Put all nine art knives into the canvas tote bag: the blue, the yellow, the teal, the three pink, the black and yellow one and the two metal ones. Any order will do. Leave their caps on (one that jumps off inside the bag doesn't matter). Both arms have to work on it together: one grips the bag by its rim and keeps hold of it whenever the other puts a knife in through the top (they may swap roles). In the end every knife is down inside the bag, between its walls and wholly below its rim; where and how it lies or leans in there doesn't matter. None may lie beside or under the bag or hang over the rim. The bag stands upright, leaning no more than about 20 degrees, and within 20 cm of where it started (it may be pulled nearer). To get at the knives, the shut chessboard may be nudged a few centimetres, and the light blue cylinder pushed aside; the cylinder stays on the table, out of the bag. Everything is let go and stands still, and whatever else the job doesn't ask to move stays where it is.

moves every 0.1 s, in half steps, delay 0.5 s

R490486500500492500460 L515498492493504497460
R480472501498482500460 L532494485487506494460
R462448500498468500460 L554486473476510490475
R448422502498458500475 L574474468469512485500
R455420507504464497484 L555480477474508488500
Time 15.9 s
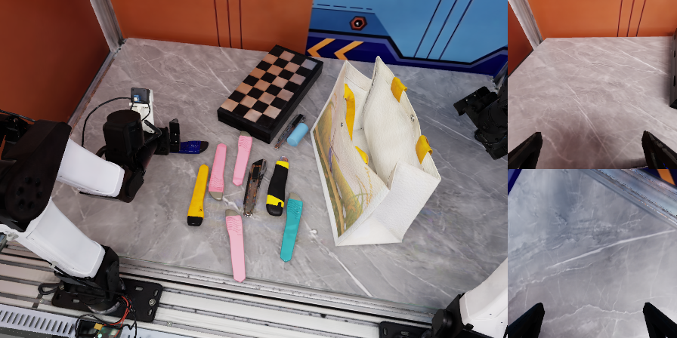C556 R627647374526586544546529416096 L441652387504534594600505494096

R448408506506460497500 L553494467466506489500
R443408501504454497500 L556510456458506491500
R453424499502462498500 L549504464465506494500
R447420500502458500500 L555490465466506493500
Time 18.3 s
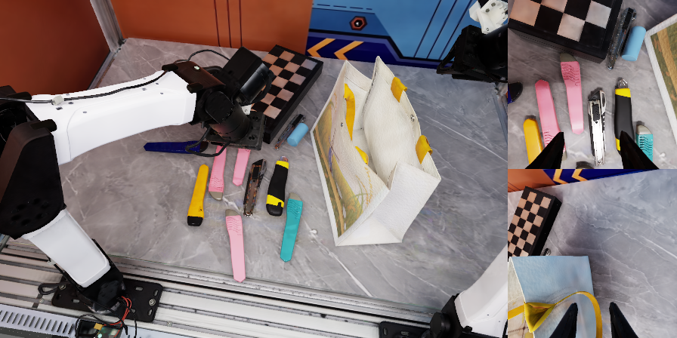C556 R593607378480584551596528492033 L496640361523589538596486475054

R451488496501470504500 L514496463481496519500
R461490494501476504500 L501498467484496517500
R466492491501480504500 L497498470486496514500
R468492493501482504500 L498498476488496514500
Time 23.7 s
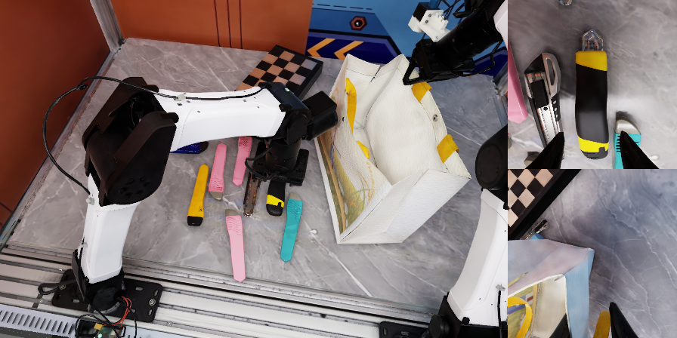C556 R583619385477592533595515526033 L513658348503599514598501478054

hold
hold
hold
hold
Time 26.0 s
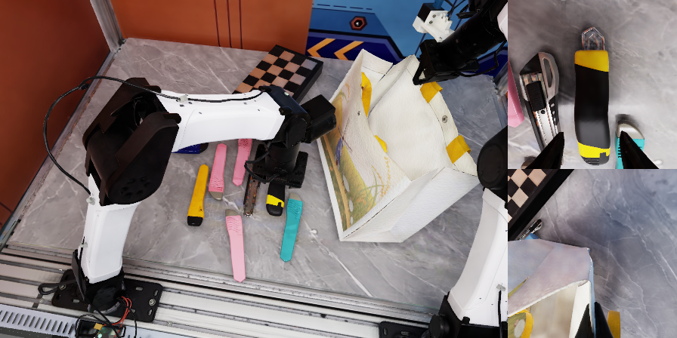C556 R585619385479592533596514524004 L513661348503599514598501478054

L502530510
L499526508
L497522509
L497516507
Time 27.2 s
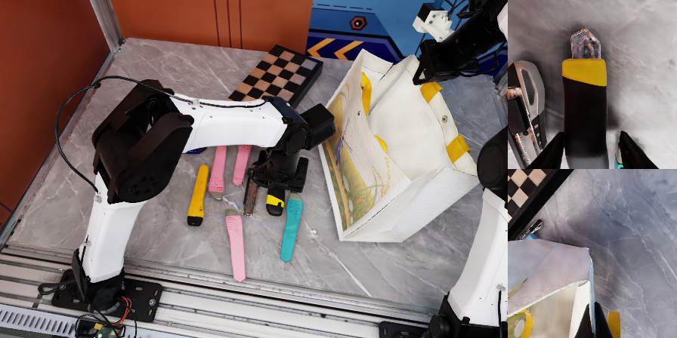C556 R585619385479592533596514524004 L514667349503599515598500478054

L500498500502498500460
L502500500502498498460
L502500500500498498462
L502500500500498498462
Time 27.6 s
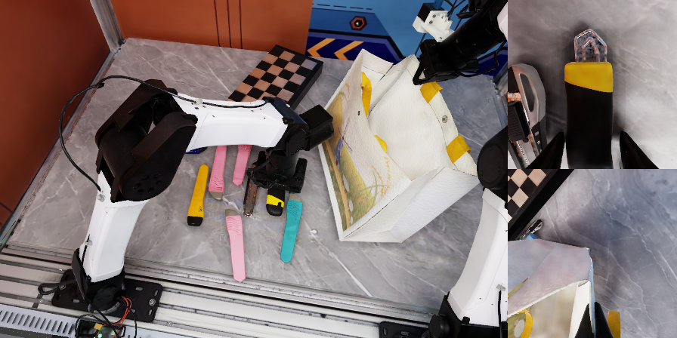C556 R585619385479592533596514524004 L513668350502599514598501478054

L502500500500500498462
R502500500 L502474500
R504498499500502502497 L502450498
R523488492504518501497 L500430500
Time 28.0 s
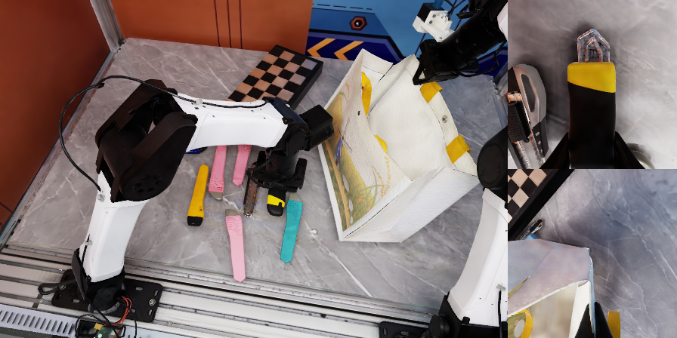C556 R585619385478592533596514524004 L513668350502599515597501478039

R542478483510534500497 L504410501503500493490
R556466471514548500497 L503388504508502489490
R561454466516556497497 L498372500510504484490
R549452480515542493497 L500388502510504484490
R546446482519540491497 L500386502509506482490
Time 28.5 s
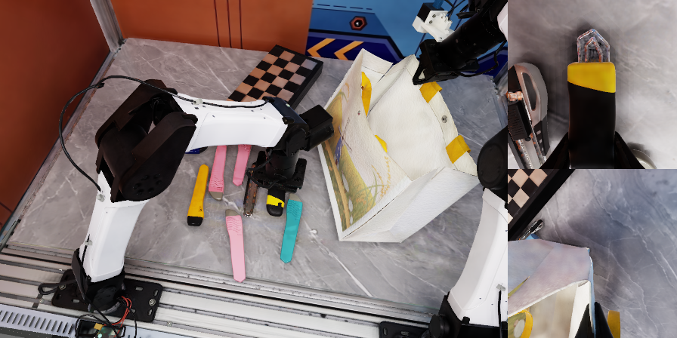C556 R585619385478592533596514524004 L513668350501599514597502478039

R543446479520540489497 L496386503509508482490
R542450471519540491497 L494390499510508484490
R541444467520542489497 L496376499511508480490
R540440469522542488497 L498368498513510478490
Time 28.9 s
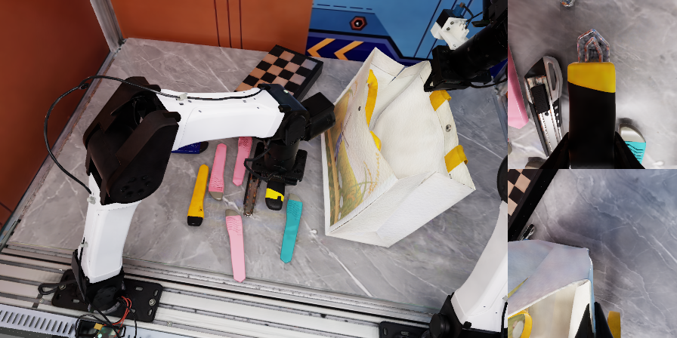C556 R590619380483591537598516506004 L512658349503599515597500477039

R537442466522544488497 L496366499513512478490
R532444462522544486497 L495364497515512477490
R528444459522546486497 L497364494515514477490
R524444462522544486497 L497372492515514479490
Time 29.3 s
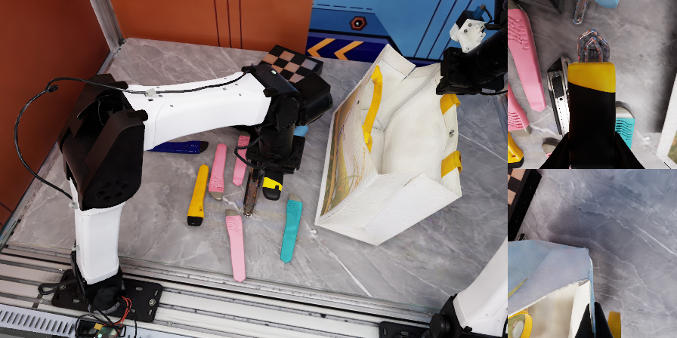C556 R594617375491590542599514491004 L510647349508598518597497475039

R516444459522544486497 L501372492515514477490
R509446458522544484497 L502372489515516477490
R509448458520544485497 L504378489515516479490
R507448456520544485497 L510374486517518477490
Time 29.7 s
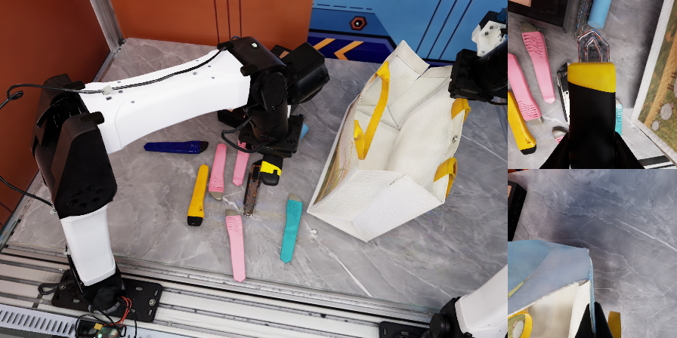C556 R597613368502588547596511474004 L510632349516596523595491471039

R506450452520546485497 L516374483519520477490
R505456446518546485497 L519374481520522476490
R506458448516542485497 L529376481522524476490
R509458454514540486497 L541384477522526476490
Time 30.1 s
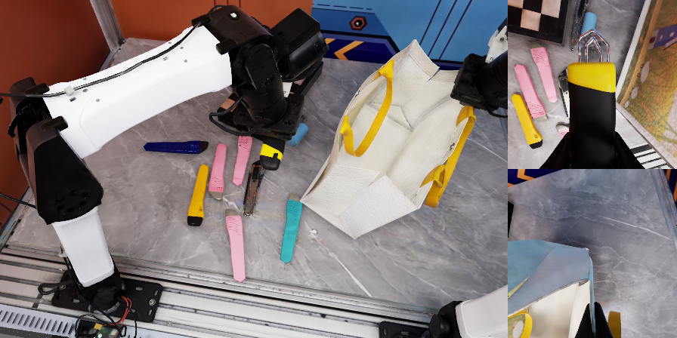C556 R597610361513587548591509459004 L510620349523594527593487466039

R510462460514538486497 L545396478521526478490
R514468471512530488497 L562418482521526480490
R519466481513522490497 L577436485523528482490
R524466486515516490497 L581444485523528482490
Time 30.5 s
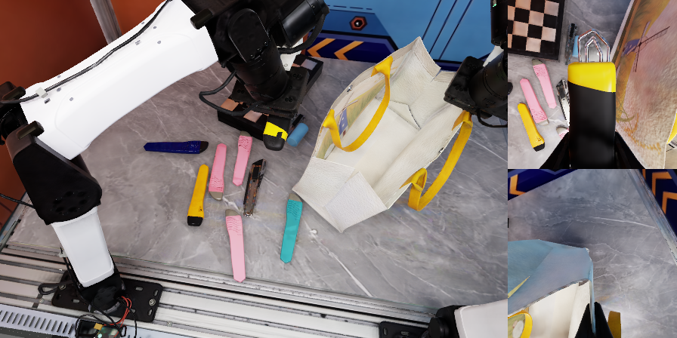C556 R594606355524583549584508446004 L512606350532589532590483459039

R521466491515512490497 L589450489525526478490
R519466493515510490497 L598450494526524473490
R517468493513508490497 L599450498528522471490
R515472495511506492497 L607458497528520471490
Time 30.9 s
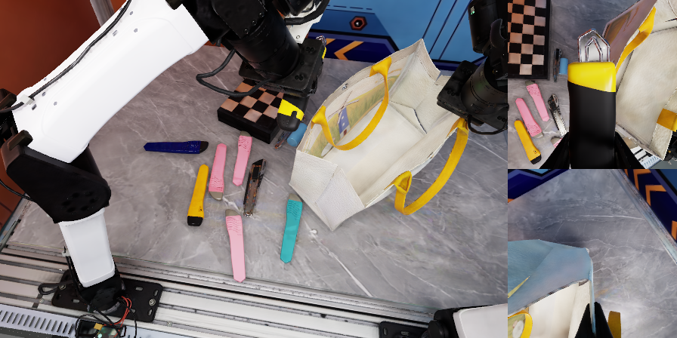C556 R591605350534582546576505435004 L519590348545581537582479447039

R510480500507504495497 L609462496528520473490
R505490503506502497497 L605466497526518473490
R503496506 L603482497523518478490
R499496506 L597488498521516480490
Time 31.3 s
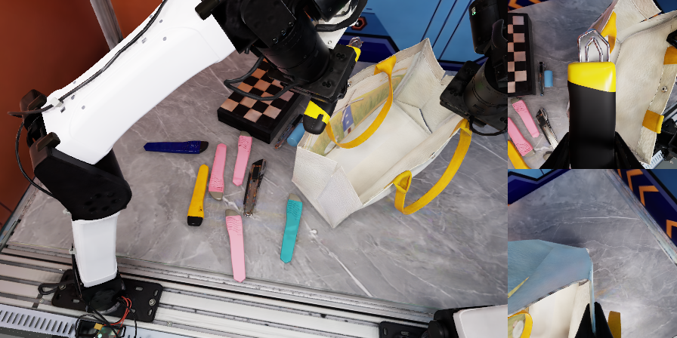C556 R592604348536581546573505432004 L530590346552577536574480436039

R499498506 L591490497519514481490
R499498504 L579502501517514483490
L570510507514514486490
L560518510512512488490
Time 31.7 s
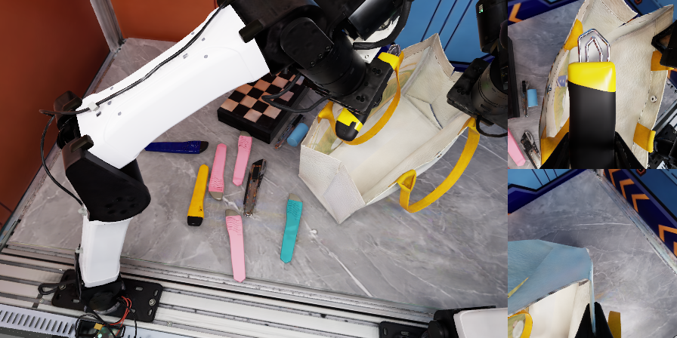C556 R594601347540578548572505431004 L544593345558572537567482428039

L559530513511512490490
L557544515509510490490
L553538516509510490490
L559534517510510488490
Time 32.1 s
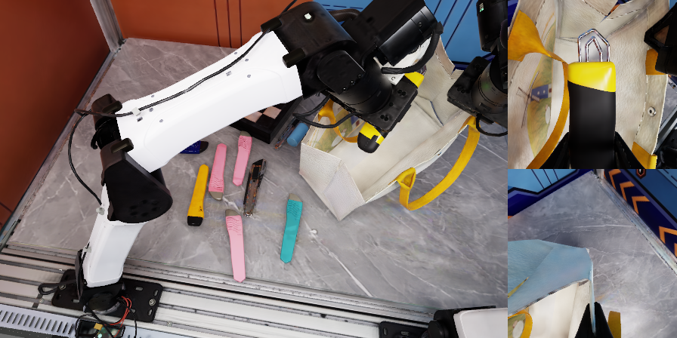C556 R594601348540578549572506431004 L554600344560571536563485424039

L566530520514510486490
L564524520514508484490
L564530522514508486490
L567530526516508485490
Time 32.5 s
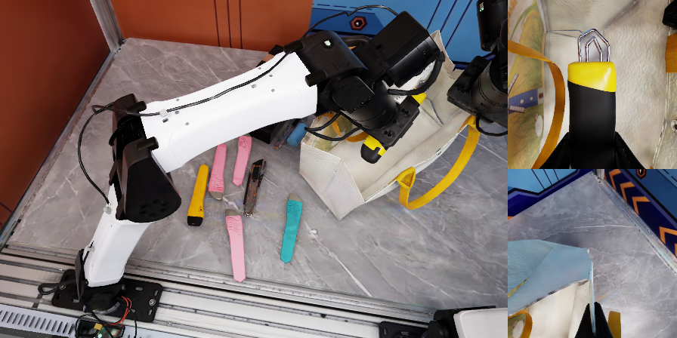C556 R594601348540578549572506431004 L559612346558573535561489421039

L565522524516506485490
L563520524516506485490
L558514523516504485490
L558502521516504483490
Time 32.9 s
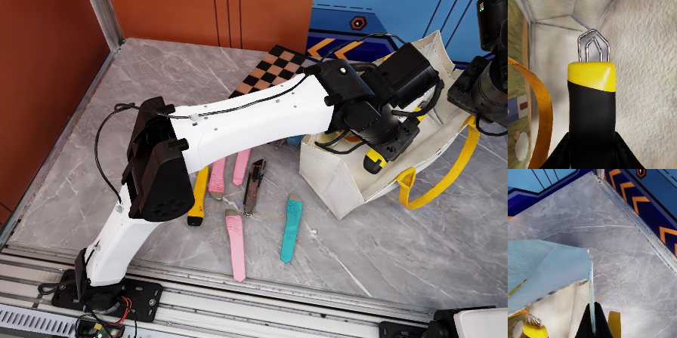C556 R594601348540578549572506431004 L564623348558574534559492420039

L557492517515504481490
L553480512513506482490
R497500505 L552472510511506480490
R497500505 L552468508509506478490
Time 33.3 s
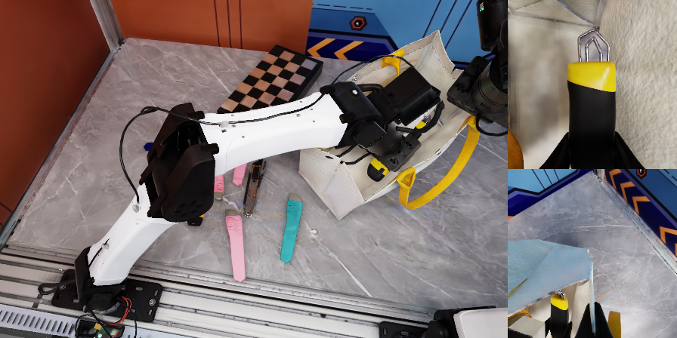C556 R594601348540578549572506431004 L569633351558574535557494418039

R497500505 L554474505509506478490
R497498505 L553480503507506479490
R497498505 L554484505507504479490
R499498504 L551484504505504481490
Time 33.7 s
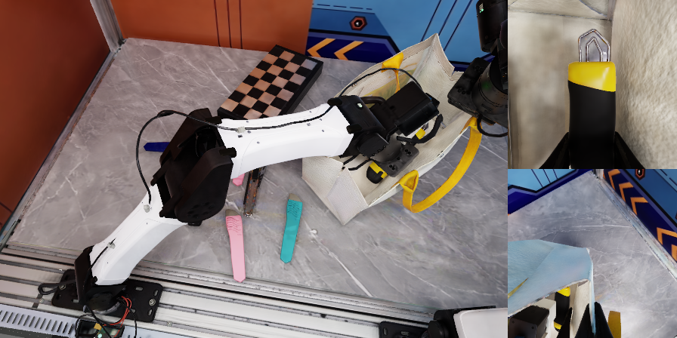C556 R594601347541578548573504431004 L572641354556573539558500418039

R497498505 L549478500505506481490
R497498505 L546468497505506481490
R497498505 L542468495503506481490
R497498505 L539468494503506481490
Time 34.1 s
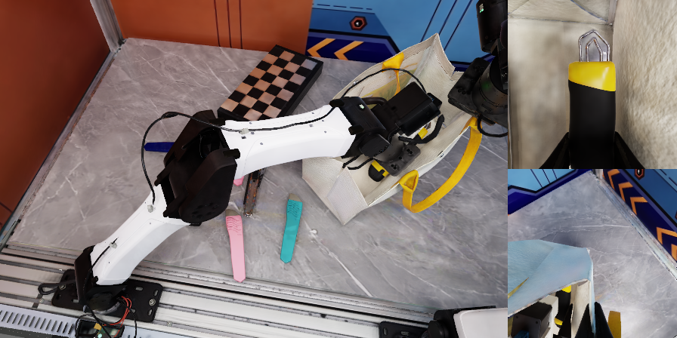C556 R594601347541578548572504431004 L574642356556572541557502418039

R497498505 L539468494503506481490
R497498505 L539470494503506481490
R497498505 L539470494503506481490
R497498505 L537470492503506483490
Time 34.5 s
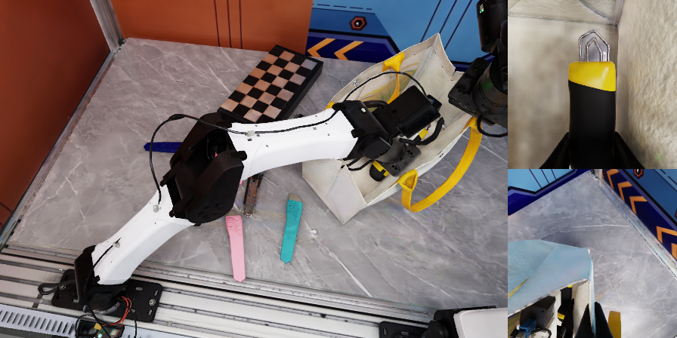C556 R594601347541578547572505430004 L575644357556571542558502418039

R497498505 L533472491501506484490
R497498505 L526476486500506488490
R497498505 L520478485498508490490
R497500505 L517482483499506492490
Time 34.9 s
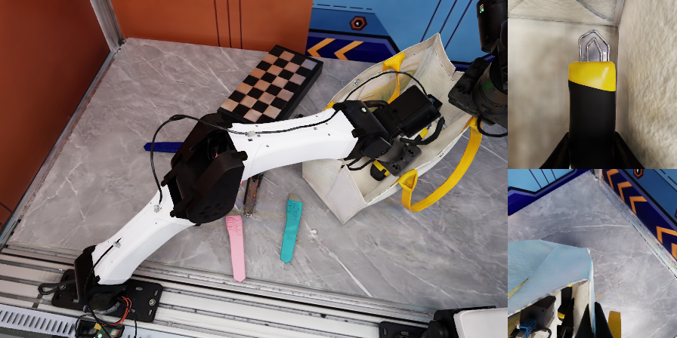C556 R595601347541578547572505430004 L576643358556571542558502419039

R497500505 L516482483499506492490
R497500505 L516482483499506492490
R497500505 L514484484499506492490
R497500505 L512484486499504494490
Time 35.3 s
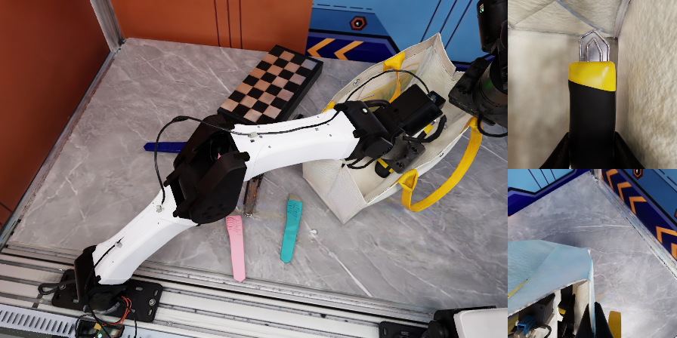C556 R595601347541578548571505430004 L578642359559568544558502419039

R497500505 L512486486497504494490
R497500505 L510488486497504496490
R497500505 L510488486497504496490
R497502505 L508490487
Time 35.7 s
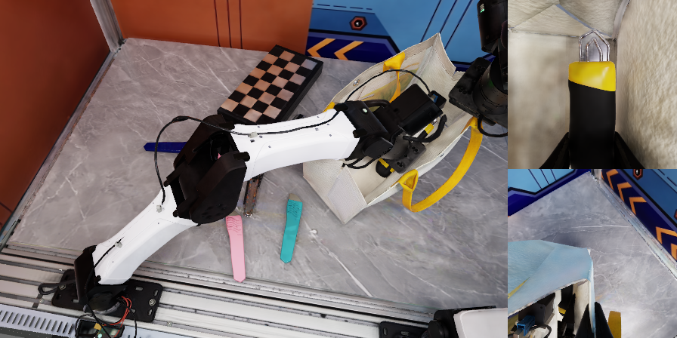C556 R595601347541578548572504430004 L578642359560567544558502418039

R497502505 L506490487
R497502505 L506492489
R497502505 L506492489
R497502505 L506492489
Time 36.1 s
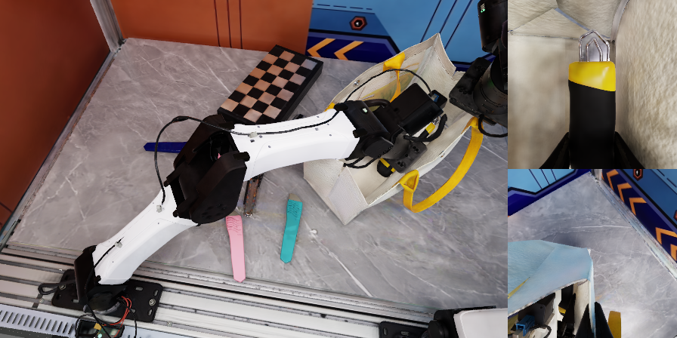C556 R595600347542577548572504431004 L579642359560567543557501418039

R497502505 L506492489
R497502505 L506492489
R497502505 L504494489
R497502505 L504494489
R497502505 L504494489
R497502505 L504494489
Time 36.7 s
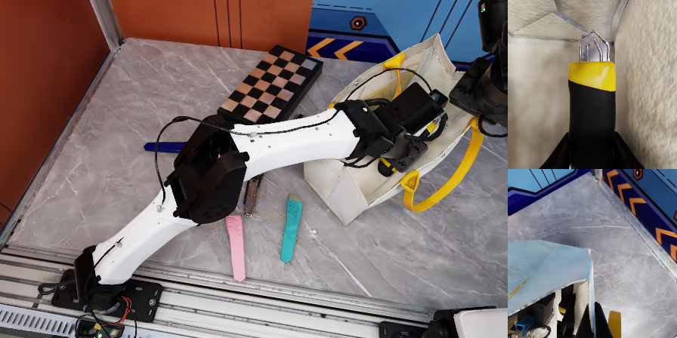C556 R595600347542577548572504431004 L579641359561567543557501418039

R497502505 L504494489
R497502505 L504494489
R497502505 L504494489
R497502505 L505494491
R497502505 L505494491
R497502505 L505494491
R497502505 L505494491500502498515
R497502505 L505494491499502496515
R497502505 L505494491500502498514
R495500505 L504498487
R495500505 L504498487
R495500505 L504498487
R495500505 L493480485496502499500
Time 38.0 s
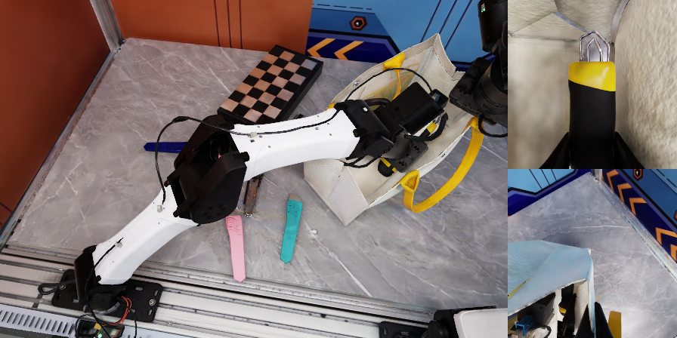C556 R595600347542577548571504430004 L579641359561567543557501418044

R495500505 L485462482493500497500
R495500505 L470432475489498496500
R495500505 L454402469485494492500
R495500505 L437384464481494495500
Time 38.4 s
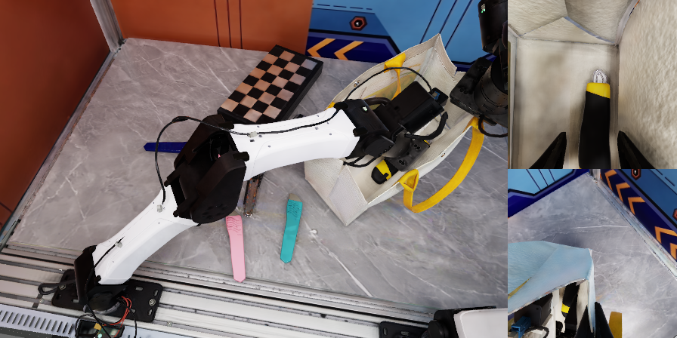C556 R595600347542577547571505430004 L579641359561566543558500418050

R496498503 L420398468482490503500
R501496496 L402434482480484515500
R510494488496500490497 L394460495482480525500
R520494485496504487497 L391452487482480525500
R528494483495506485497 L386434482483478523500
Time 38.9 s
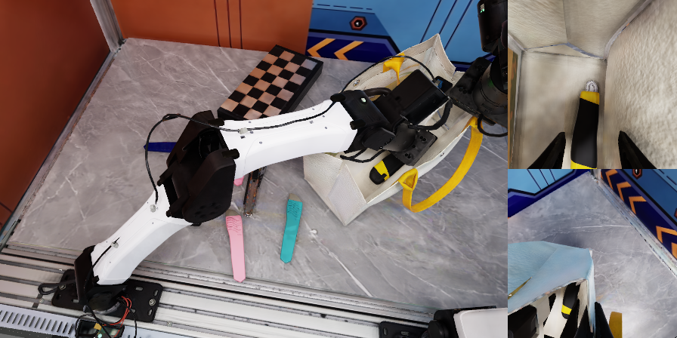C556 R594601348541578548571506430004 L580629355567562540557491418052

R527494481493506485497 L375440470486476525500
R527498479492506487497 L366458463485474531500
R523500478492504489497 L362496472486470539500
R520502476490504489497 L359526503489464546500
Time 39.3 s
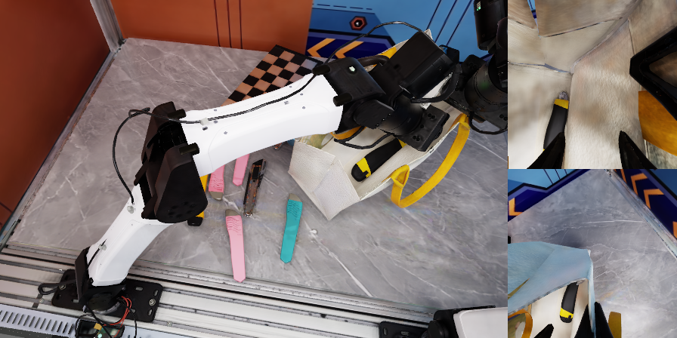C556 R591602350534579551573511433004 L575614349571562534557479421052

R515502477490502491497 L364548526494460550500
R509504480491500493497 L358558537497458553500
R505504483491500495497 L377564556502460550500
R502502489 L369564552502460552500
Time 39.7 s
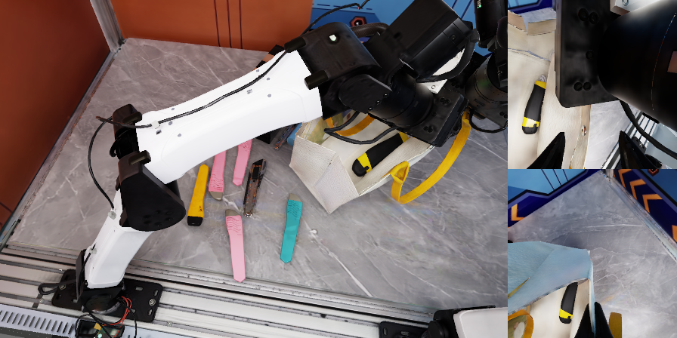C556 R591601351536577552573512432004 L568595334576560525553465423052

R501498494 L387566565508464549500
L382566562508464551500
R498494502 L370572558506460552500
R498494502 L379572564510462551500
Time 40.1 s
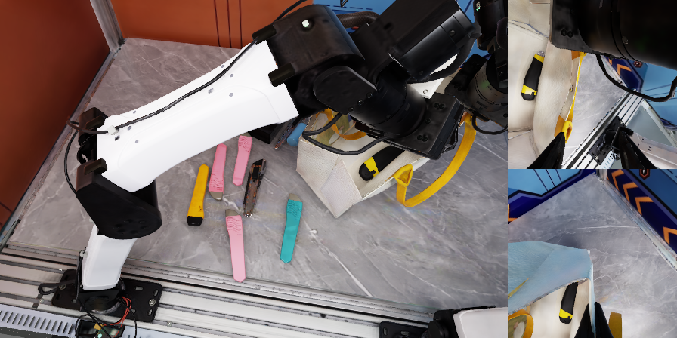C556 R593601349540577550572507431004 L558588320573566518556457429052

R499494504 L392568572514466546500
R501494504 L388566571514464546500
R500496502 L395572576516466546500
L386572569514464548500
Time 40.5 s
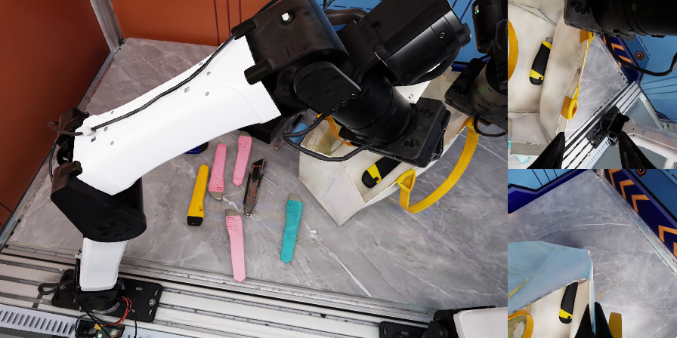C556 R593601348540578547572504431004 L552588316569570516560456434052

L379582566512460549500
L386580571514462548500
L399572577518466546500
L397578578517464544500
